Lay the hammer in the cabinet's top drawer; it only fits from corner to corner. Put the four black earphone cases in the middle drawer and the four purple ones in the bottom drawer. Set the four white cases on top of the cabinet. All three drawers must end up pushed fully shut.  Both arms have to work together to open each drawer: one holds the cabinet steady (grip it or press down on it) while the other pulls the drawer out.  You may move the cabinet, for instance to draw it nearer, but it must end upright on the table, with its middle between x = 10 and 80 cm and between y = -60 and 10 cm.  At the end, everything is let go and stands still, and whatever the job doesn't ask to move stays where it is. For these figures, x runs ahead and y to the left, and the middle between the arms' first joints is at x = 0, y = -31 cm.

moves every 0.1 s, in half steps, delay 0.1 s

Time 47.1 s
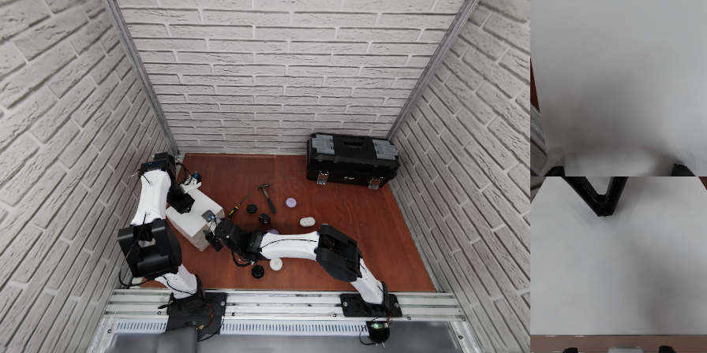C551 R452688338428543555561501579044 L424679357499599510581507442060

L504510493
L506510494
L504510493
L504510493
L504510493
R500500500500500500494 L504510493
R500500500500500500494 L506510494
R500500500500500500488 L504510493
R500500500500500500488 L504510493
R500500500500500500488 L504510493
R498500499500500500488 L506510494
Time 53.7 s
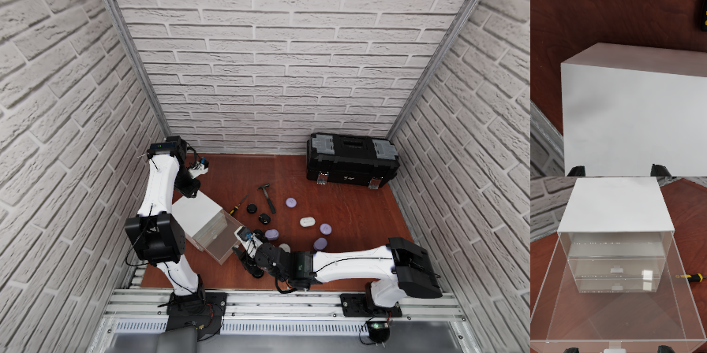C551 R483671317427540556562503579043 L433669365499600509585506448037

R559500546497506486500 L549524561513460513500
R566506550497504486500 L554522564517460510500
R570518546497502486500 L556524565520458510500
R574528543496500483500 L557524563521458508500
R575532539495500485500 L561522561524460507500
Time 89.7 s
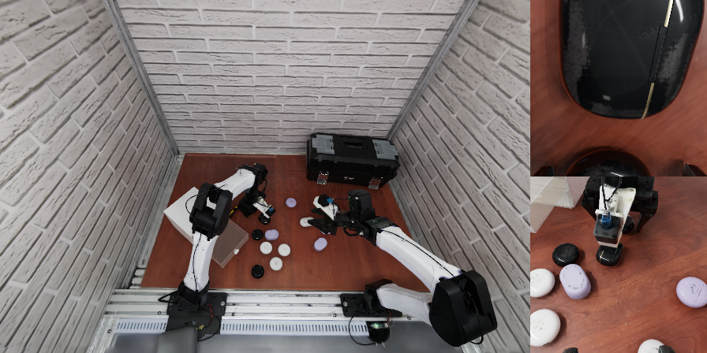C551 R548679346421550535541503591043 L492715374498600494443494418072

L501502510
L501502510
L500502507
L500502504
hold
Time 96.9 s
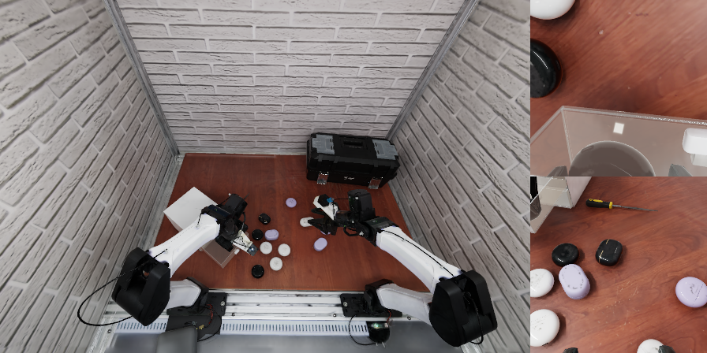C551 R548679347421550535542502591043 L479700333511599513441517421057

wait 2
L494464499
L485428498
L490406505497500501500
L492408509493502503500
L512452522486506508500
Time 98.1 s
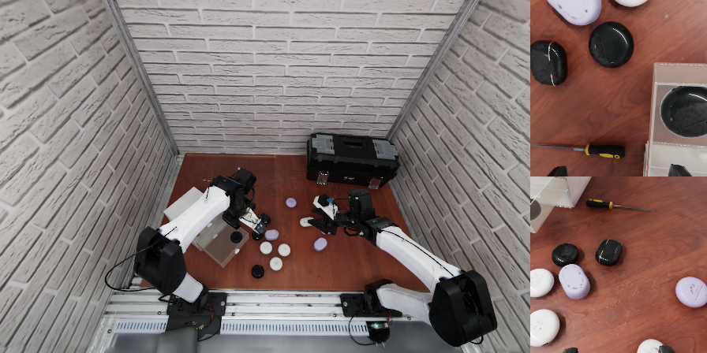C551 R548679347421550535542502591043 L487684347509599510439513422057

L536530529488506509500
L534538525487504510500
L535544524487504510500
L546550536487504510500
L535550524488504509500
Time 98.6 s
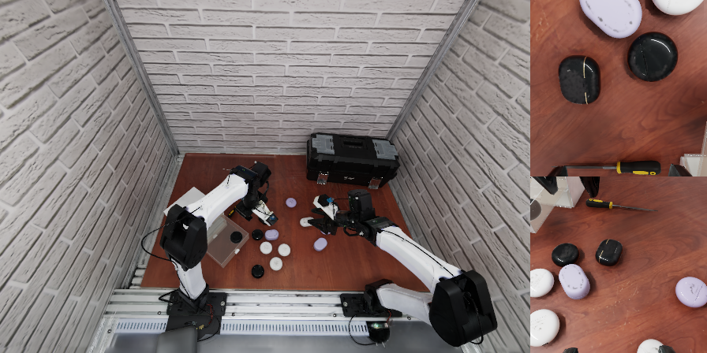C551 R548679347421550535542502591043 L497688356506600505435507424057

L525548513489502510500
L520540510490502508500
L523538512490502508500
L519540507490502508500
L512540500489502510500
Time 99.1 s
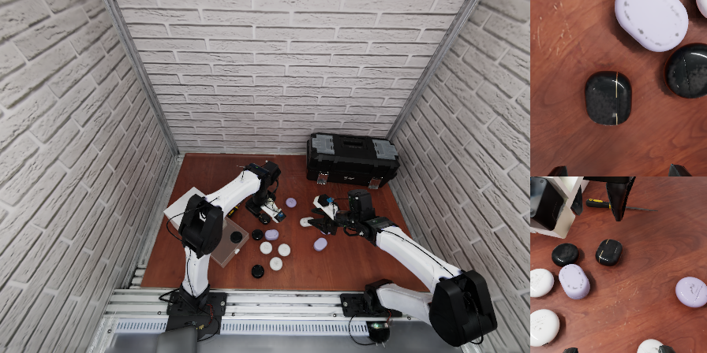C551 R548679347421550535542502591043 L504694361503600502434504425057

L507536497489502510500
L507532500490502508500
L506532499490502508500
L505534496490502508500
L505534496490502508500
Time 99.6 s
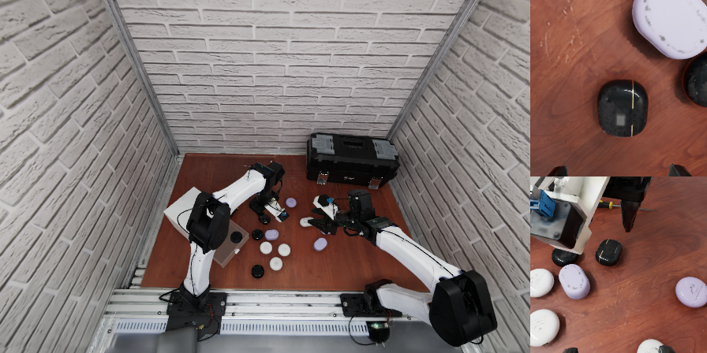C551 R548679347421550535542502591043 L507697363502600501433502426057

L501530494490500508500
L498526492491500506500
L496522488491500506500
L494522487491500506500
L494522487491500506500
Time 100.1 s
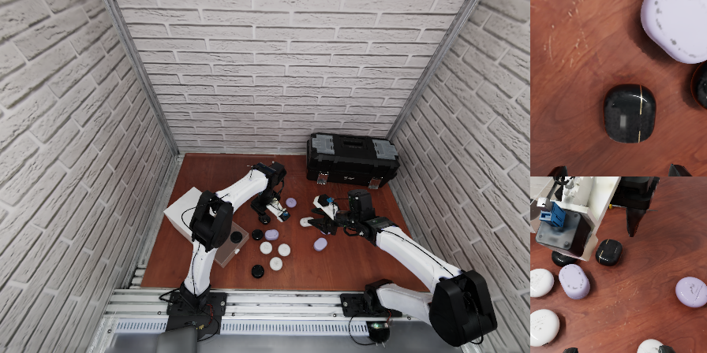C551 R548679347421550535542502591043 L508699364501600500433501426057

L494522487491502506500
L495522490491502506500
L496516491494502506500
L496508495
hold
hold
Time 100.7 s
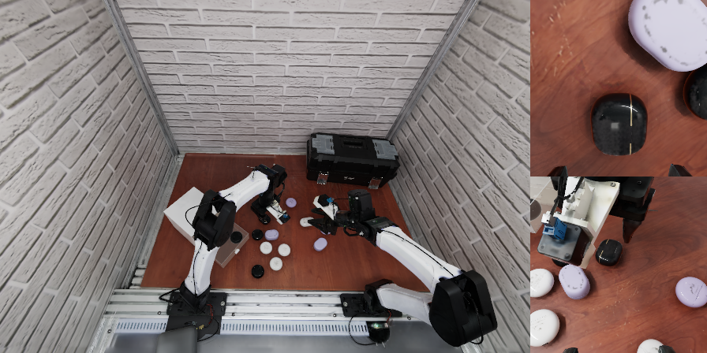C551 R548679347421550535542502591043 L507702363498600496433496426057

hold
hold
L500520500501498498511
L502538501501498498511
L502544501501498498506
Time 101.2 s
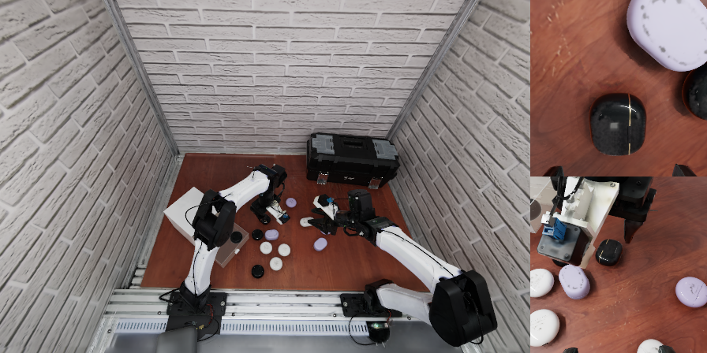C551 R548679347421550535542502591043 L507703363498600496433496426065

L503544502
L506542506
L504542505
L506538506
L504534505
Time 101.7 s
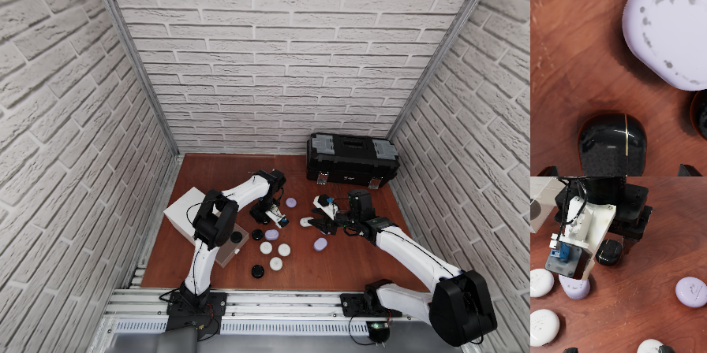C551 R548679347421550535542502591043 L507709362498600496433495426067

L505532503
L503532502
L503532502
L502530501
L502522501
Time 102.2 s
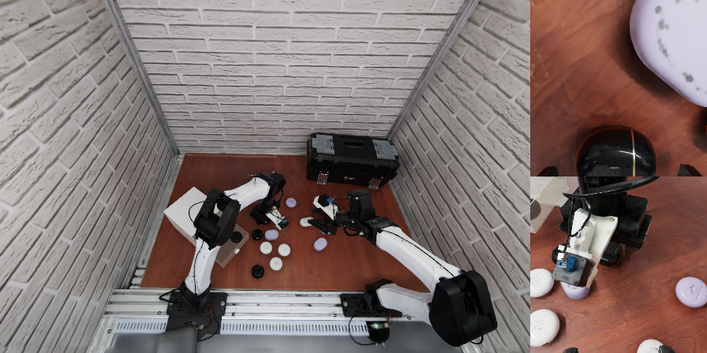C551 R548679347421550535542502591043 L507713362498600497433496426067

L503518499
L503514499
L501514498
L499514497
L499514497
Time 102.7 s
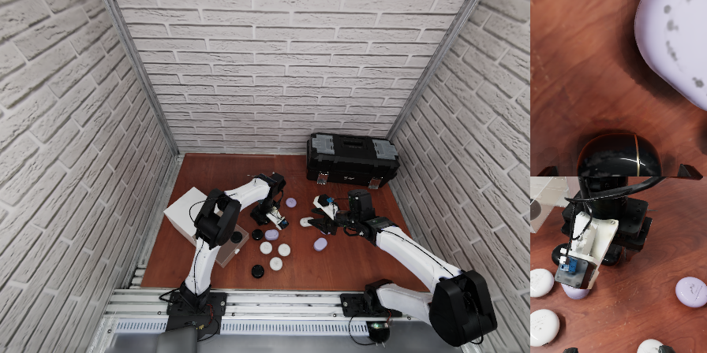C551 R548679347421550535542502591043 L507714363498600497433497426068

L501510498
L502506501
hold
hold
hold
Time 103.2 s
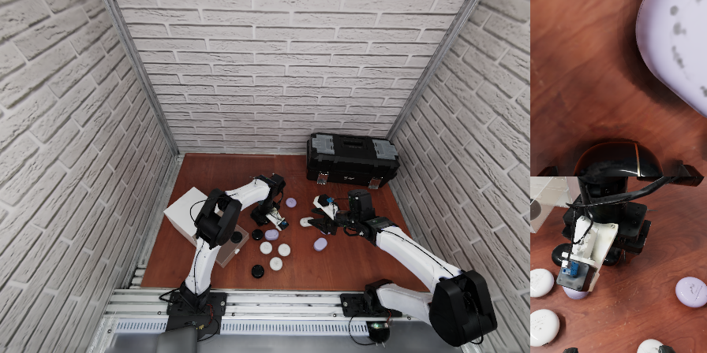C551 R548679347421550535542502591043 L507715362498600497433497426068

hold
L499500497497498501460
L499500497497498501460
L499500497497500501460
L501500498500500500460
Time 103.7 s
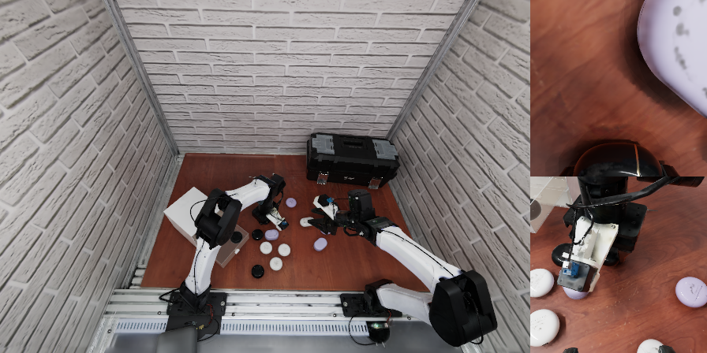C551 R548679347421550535542502591043 L507715362498600497434497425045

L501500498500500500460
L501500498498500499460
L490462489
L482424480
L472380469
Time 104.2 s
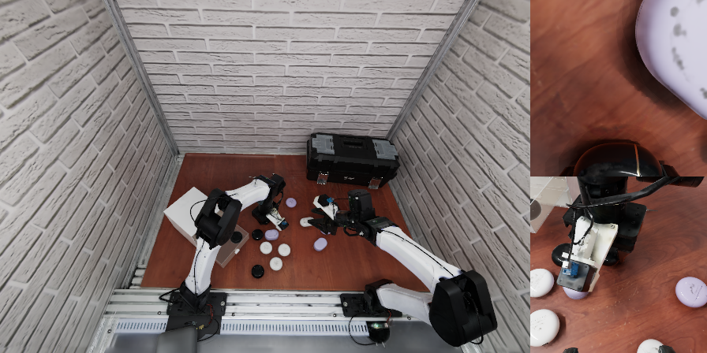C551 R548679347421550535542502591043 L507715362498600496434495425045

L468338468
L478356482509500494490
L461364471508500495490
L441380454501498498490
L424404444500496500490
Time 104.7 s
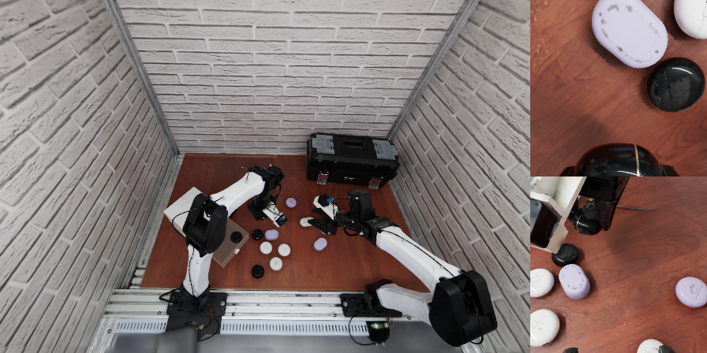C551 R548679347421550535542502591043 L503695357498600496434495425045

L416418441504494498490
L415438436504496498490
L439458451
L444470454504498498490
L442478450
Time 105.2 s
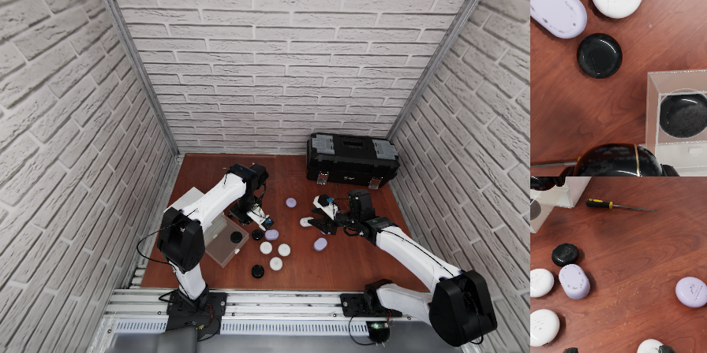C551 R548679347421550535542502591043 L489684346498600495437495422045

L430480438505496496490
L446474458508498495490
L450480455509498494490
L450492448507498497490
L439500434505498496490
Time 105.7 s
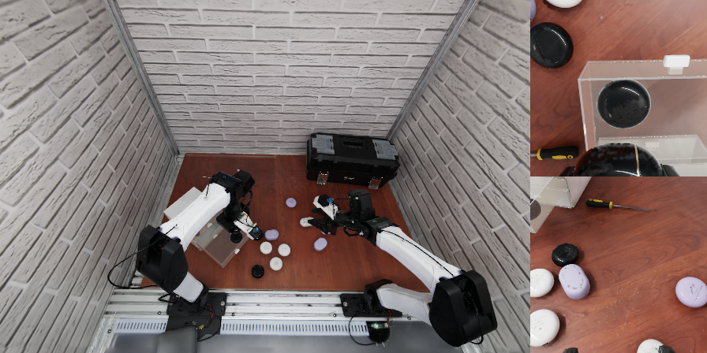C551 R548679347421550535542502591043 L478683336498600494440494420045

L456492454508498495490
L464512459508498495490
L471534459507500497490
L473544460507500497490
L487540483510500495490
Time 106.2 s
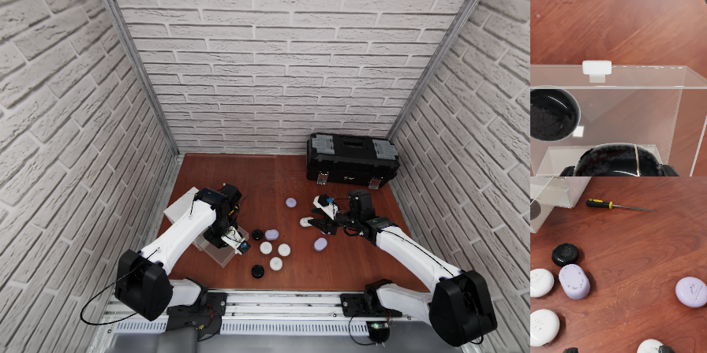C551 R548679347421550535542502591043 L469688324497600492443492418045

L501534503514500492490
L507534511513502494490
L509530512513502494490
L508522514513500494490
L509516512513500494490
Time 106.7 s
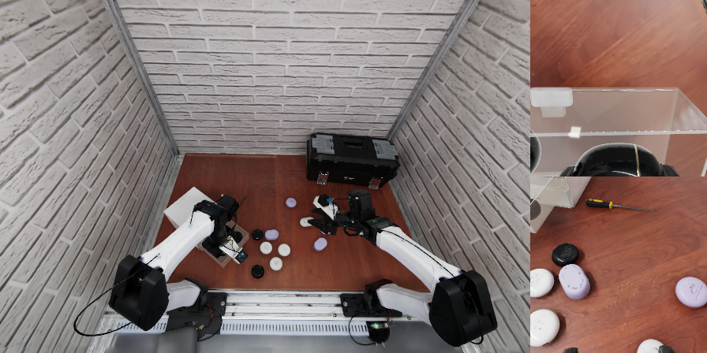C551 R548679347421550535542502591043 L467697321497600492443492418045

L507512511510500495490
L508512510510500495490
L506512509510500495490
L506514506509500496490
L506508506509500496490
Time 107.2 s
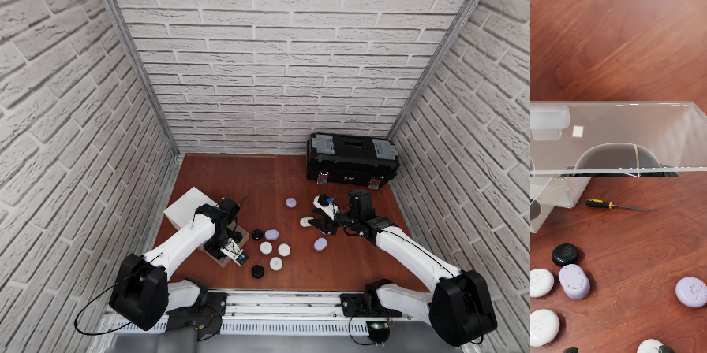C551 R548679347421550535542502591043 L468700321498600494443493418045

L506502509509500496490
L505496510509500496490
L504496509508500495490
L503496507507500497490
L503496507507500497490
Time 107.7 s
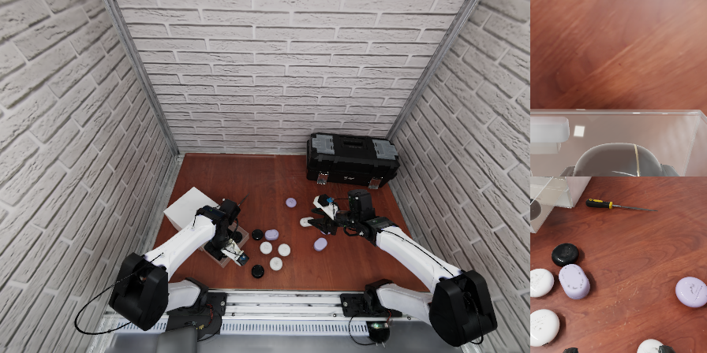C551 R548679347421550535542502591043 L468702321498600495443494418045

L501496506507500497490
L501496503507500497490
L501496503
hold
hold
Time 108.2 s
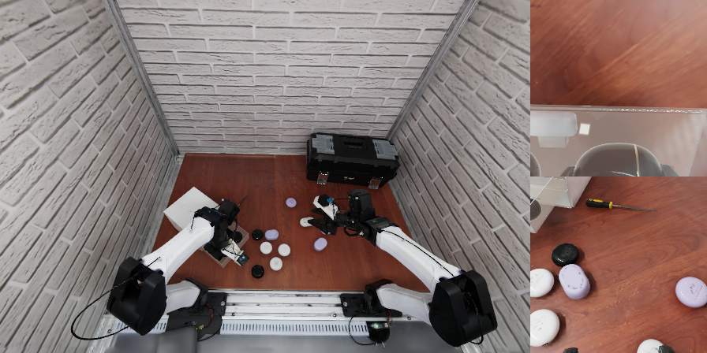C551 R548679347421550535542502591043 L468701322500600498443498418045

hold
hold
L500500500499500502514
L500500500497500501508
L500500500499500502507
hold
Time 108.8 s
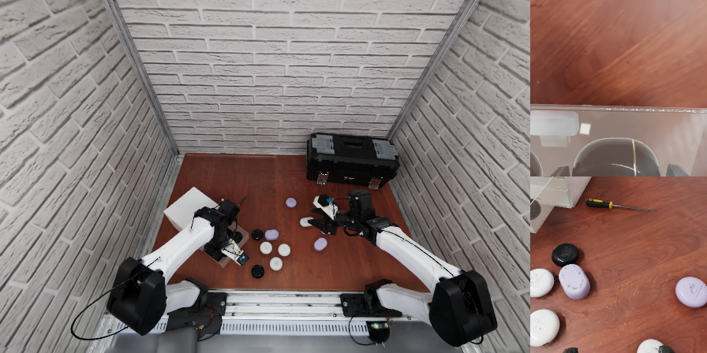C551 R548679347421550535542502591043 L468701322500600498443498418054

hold
hold
hold
L500464500
L501430503
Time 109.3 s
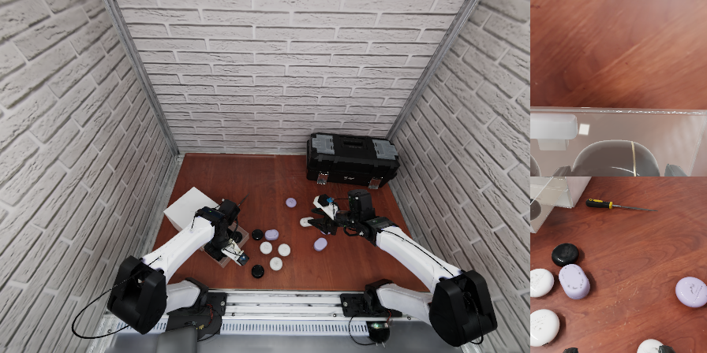C551 R548679347421550535542502591043 L469701322499600497443497418053

L512408500500498500500
L519410493497496501500
L539450475493490503500
L556486466491484504500
L554506470491482504500
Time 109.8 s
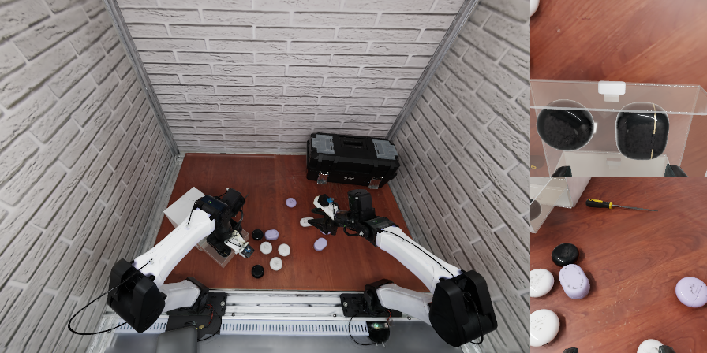C551 R548679347421550535542502591043 L475687323501600500442501418053

L556514474493478503500
L564514476500476500500
L571514476501476498500
L575518473504474498500
L571520476505474496500
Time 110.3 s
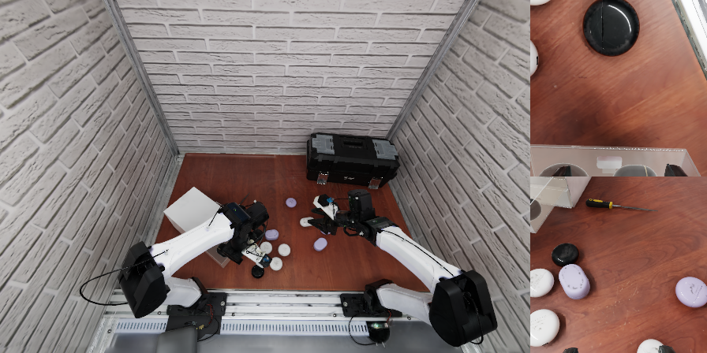C551 R548679347421550535542502591043 L487691315497600495448494415053

L567520475505476496500
L552514485506478494500
L539520491505482496500
L529522495503484495500
L522528495502488497500
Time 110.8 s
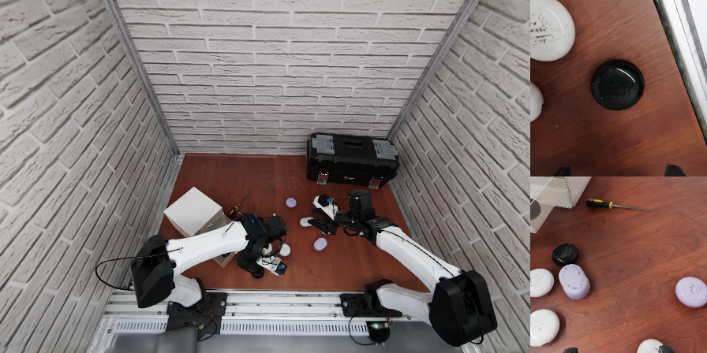C551 R548679347421550535542502591043 L497694310498600496456495410053

L515530495501492498500
L513528494501494498500
L512524496
L512522496
L510522495
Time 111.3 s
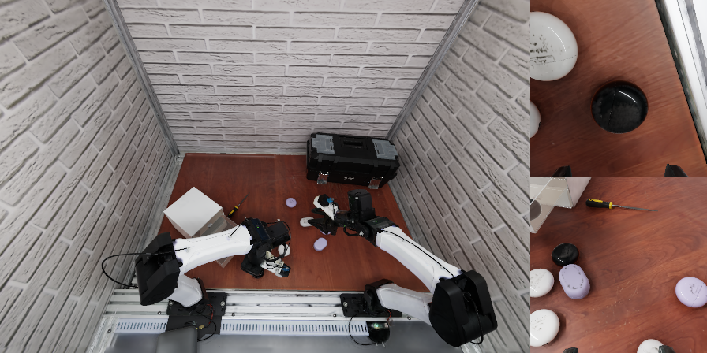C551 R548679347421550535542502591043 L500698308498600496459496409053

L509522494501496498500
L507518497
L504514498
L502510501
L500508500
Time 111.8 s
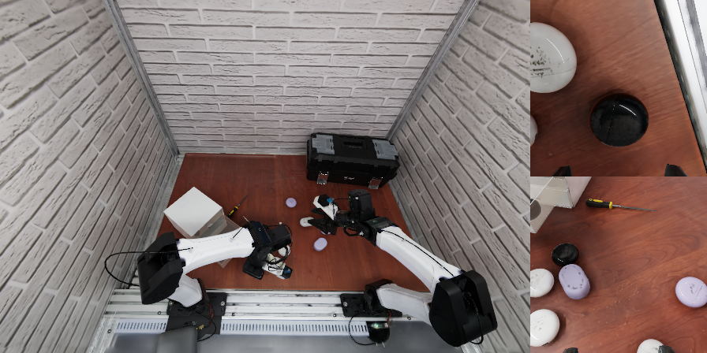C551 R548679347421550535542502591043 L501700307499600497461497408053

L500508500
L500508500
L500506500
L500504500
hold
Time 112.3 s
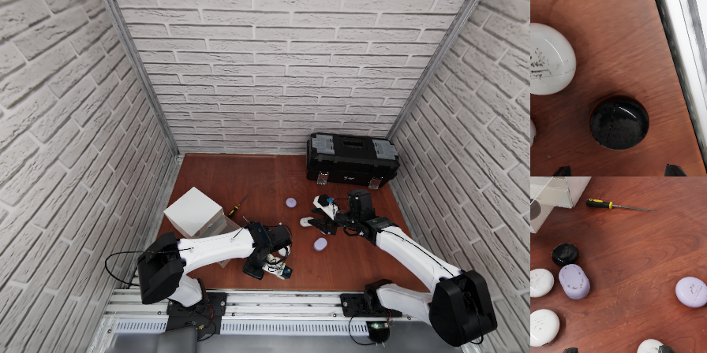C551 R548679347421550535542502591043 L501701307499600497461497408053

hold
hold
L500522500501500503520
L501540498499500502520
L500544500500500500511
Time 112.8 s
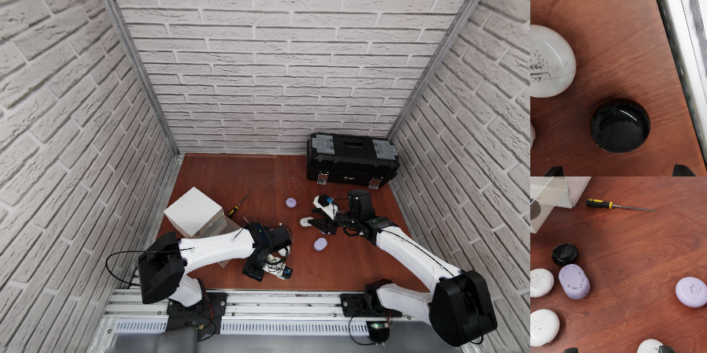C551 R548679347421550535542502591043 L501703307499600497461496408067

L503538502
L510528506503500495500
L512526507
L509524505
L507520504
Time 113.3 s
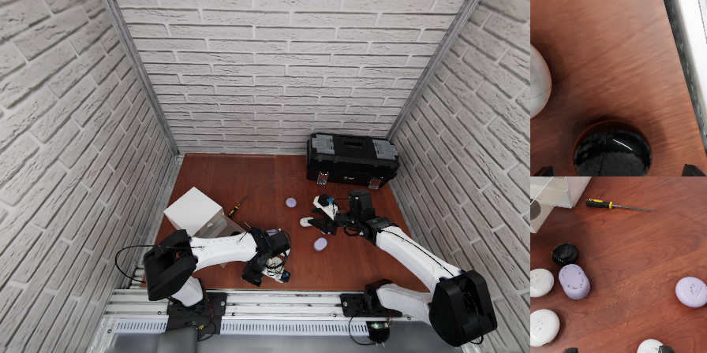C551 R548679347421550535542502591043 L500711306498600496461495408072

L507516504
L507516504
L505516503
L503514502
L503506502
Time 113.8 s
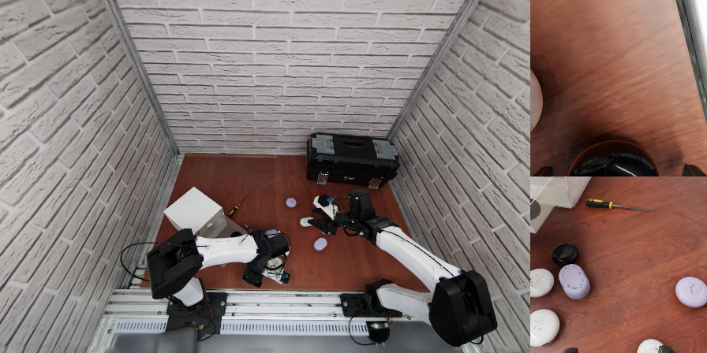C551 R548679347421550535542502591043 L501715307498600496461496408072

L505502503
L503500502
hold
hold
hold
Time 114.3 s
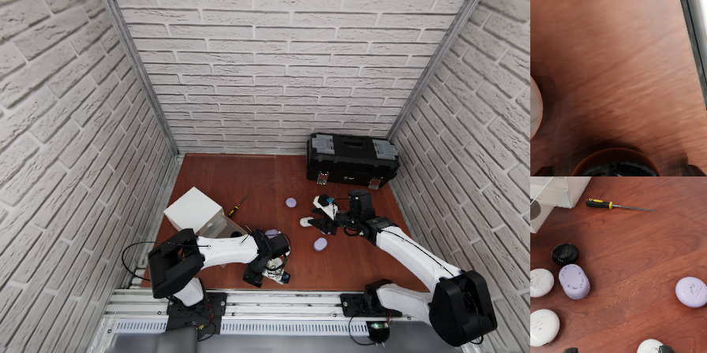C551 R548679347421550535542502591043 L501715307499600497461496408072

hold
L499500502502500501460
L499500502502500501460
L499500502500500500460
L500500500500500500460
L500500500500500500460
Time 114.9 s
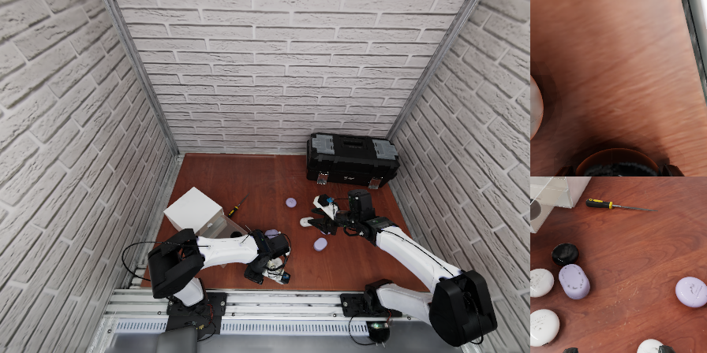C551 R548679347421550535542502591043 L501715307499600497461497408050

L500498500500500500460
L491464511
L485428521
L477386530
L475356536
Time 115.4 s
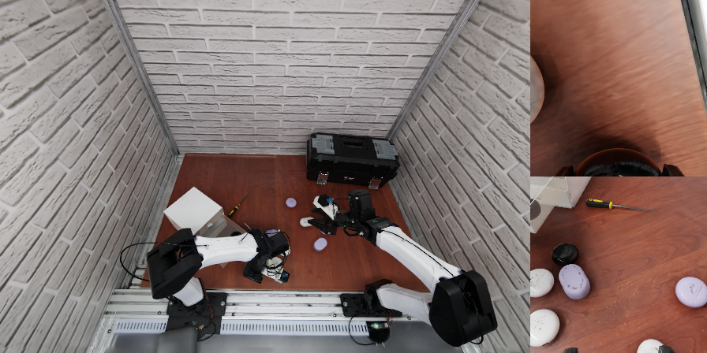C551 R548679347421550535542502591043 L500711308498600496462496408050

L462348531
L450354523497506505490
L436382528499510506490
L429404536501516503490
L421444545506522501490
